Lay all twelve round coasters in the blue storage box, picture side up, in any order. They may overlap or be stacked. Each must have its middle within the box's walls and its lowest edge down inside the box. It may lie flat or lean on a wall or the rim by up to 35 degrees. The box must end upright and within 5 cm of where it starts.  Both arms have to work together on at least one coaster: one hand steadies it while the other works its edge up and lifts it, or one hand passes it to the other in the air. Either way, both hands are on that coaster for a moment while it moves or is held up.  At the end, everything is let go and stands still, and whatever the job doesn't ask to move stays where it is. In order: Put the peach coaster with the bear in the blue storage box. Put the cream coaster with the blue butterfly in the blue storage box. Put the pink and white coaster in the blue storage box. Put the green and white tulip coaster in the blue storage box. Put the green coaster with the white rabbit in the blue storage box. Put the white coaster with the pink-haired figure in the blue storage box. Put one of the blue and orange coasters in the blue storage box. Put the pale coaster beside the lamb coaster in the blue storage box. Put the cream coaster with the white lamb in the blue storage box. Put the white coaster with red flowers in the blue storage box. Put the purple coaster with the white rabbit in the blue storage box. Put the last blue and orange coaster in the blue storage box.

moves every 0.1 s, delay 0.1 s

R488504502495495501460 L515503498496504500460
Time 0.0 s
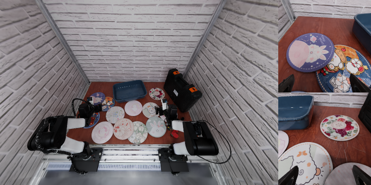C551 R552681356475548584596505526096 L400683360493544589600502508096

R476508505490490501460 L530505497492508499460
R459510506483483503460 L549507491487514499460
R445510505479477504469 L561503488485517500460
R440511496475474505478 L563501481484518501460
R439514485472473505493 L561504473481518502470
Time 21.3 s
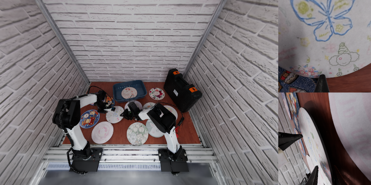C551 R462697337421559513557580483026 L424701347512599499480502402000

R490461507507499510500 L499503494
R490462507507499509500 L499503494
R490465507506498509500 L499503494
R492473506505499507500 L499503494
R494484504503499505500 L499503494
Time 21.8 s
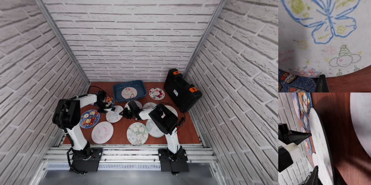C551 R461691338418555515553583485026 L424701347512599499480501402000

R497493504 L500503495
R498497503 L500503495
R499499503 L500503495
R500500503 L500503495
R501502502 L500503495
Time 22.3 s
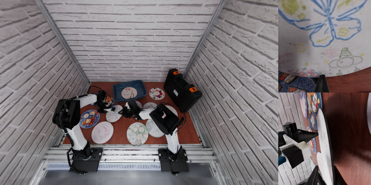C551 R459687339415550515549586489026 L424701347512599499480501402000

R501503500 L500503495
R501504500 L500503496
R501503500 L500503496
R501503500 L500503496
R501504499 L500503496
R501504499 L500502496
R501503499 L500502496
R501504499 L499502496
R501503499 L499502496
R501503500 L500502496
R499497500500500500475 L499500496
R496491500500500502475 L499498496
R496487501501500504490 L495492498
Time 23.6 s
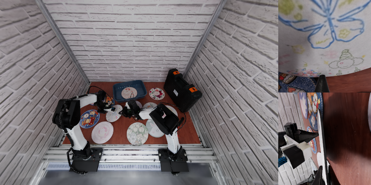C551 R458685339414549515548587490007 L423701346511599498481501402000

R502498498498502501500 L492486500
R504495498 L482476506
R507492498499502502500 L473466513503500499500
R511479497 L469455519506500499500
R515467496 L471449520507501499500
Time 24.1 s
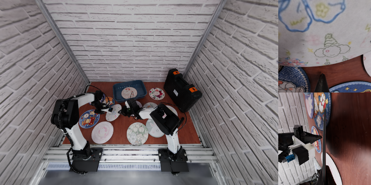C551 R458683339413547515546588489002 L417698343511599491482493402000

R516448494 L481444511507503499500
R518436494 L489439505507503499500
R518433493 L495435493508503499500
R516432494 L498433486508502500500
R515439505499501498499 L499440478508501500500
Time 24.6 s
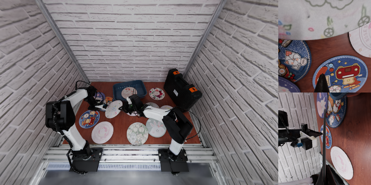C551 R462661338412544517543590490002 L410684343512599491481493402000

R515449514499503497499 L500448474507500500500
R516466533498506495499 L500464476507500500500
R517480547497508493499 L500478478505500500500
R519490561497509493499 L499488486505500500500
R521503568496510492499 L499491495506500500500
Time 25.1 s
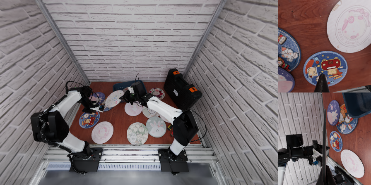C551 R467639351413544524542590488002 L411673331512599491480493402000

R526514567494510491499 L498488504508500500500
R529516566494510491499 L498485509510500500500
R533515563495510492499 L498484512511500500500
R537515561496511493499 L499484512511500500500
R537523554496510493499 L499484512511500500500
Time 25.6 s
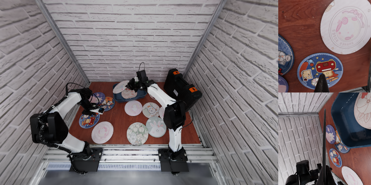C551 R477638380421550535545586478002 L411674328512599488480491402000

R535530548496509493499 L499484512510500500500
R524544536496506494499 L499486511509500500500
R515553527497504495499 L500491509506500500500
R505561519498501496499 L500494508504500500500
R499565517 L501496506
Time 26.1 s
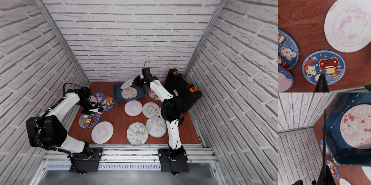C551 R488649397428556540547583469002 L410671330511599495480498402000

R497567516 L501498503
R496565515 L501499501
R497553514504500500499
R497541512505500500499
R498524510505500500499
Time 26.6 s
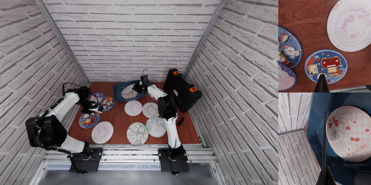C551 R487672400429559538548581466002 L410671331511599497480500402000

R499513507504500500499
R500509505503500500499
R500509503
R500510502
R501511502
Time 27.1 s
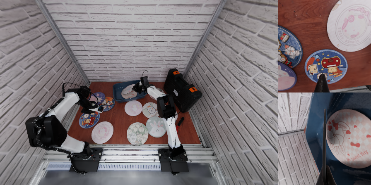C551 R486674402428557540547582468002 L410671331511599497480500402000

R501512501
R501512500
R501508500
R501502500
R501498501
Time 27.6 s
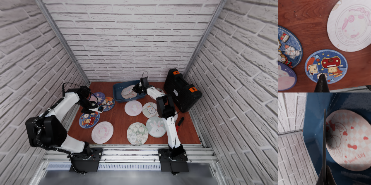C551 R486677402428557540548582469002 L410671331511599497480500402000

R500498500
R500498500
R500498500
R500498500
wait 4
R500498500499500498525 L506506507503502499526
R500499500499500497525 L512511514507504498526
R502505499497500494518 L520518523512507498519
R504511498495500492500 L528525528514509497500
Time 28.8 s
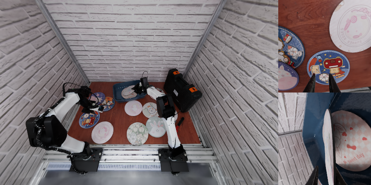C551 R487677402429558540549581469025 L412671333512599500479503402024

R506520496493500488500 L533526531517510496500
R508530493490500486500 L534524534519510495500
R509531491488500484500 L536522533520510495500
R510527490487501482500 L537519533520511494500
R512513487488500483500 L539517531520511493500
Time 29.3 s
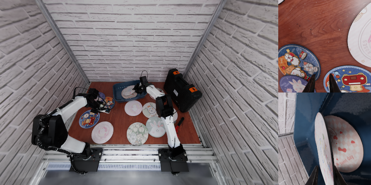C551 R489681403438569538559573464026 L424680341518597515466520408025

R514502483489500485500 L540515529520511493500
R517488475489500488500 L542514525520511493500
R519478471489500490500 L543512522520512492500
R521469462487503491500 L543510519520512491500
R522453457488506491500 L543507517520512491500
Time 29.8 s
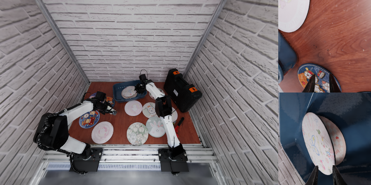C551 R495681399449581529568558456026 L439686346528591530455540420025

R523451448486510489500 L544505514520512490500
R526459441483514487500 L545502511520512490500
R526490436477516483500 L544501507520512489500
R526519433472517479500 L543500505519512489500
R526543438472516478500 L539500502518511489500
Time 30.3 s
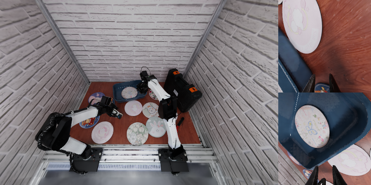C551 R502668384463590522569542441026 L455688347543581540449559438025

R527553443473516477500 L537501502517511490500
R524551456480513481500 L531506500515509491500
R519545469487510485500 L526510499513508492500
R513540479491507490500 L519510500511506493500
R508534486495505493500 L515508501510504494500
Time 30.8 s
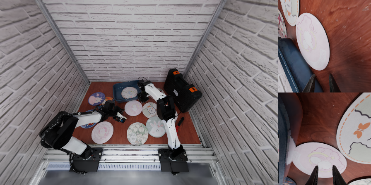C551 R510688367485599500565510425026 L466691344556570545448571453025

R503520492497503495500 L510504503508503496500
R502513493497502496500 L507502503506502497500
R501508493497502496500 L505501503505501498500
R502507491496502496500 L503503501503501498500
R502507490496502496500 L502504500
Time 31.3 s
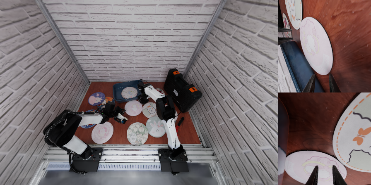C551 R511693367487599501563509423026 L469691345559565547450576458025

R502507489495501496500 L502506499
R502507489495501497500 L501505499
R503506491496501497500 L501502500
R503503494497501498500
R503500496 L501498501
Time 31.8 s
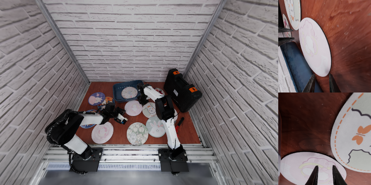C551 R511694366489599499563506422026 L469693345560564548450577460025

R502500497
hold
hold
hold
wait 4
R500505500500500501475 L500508498
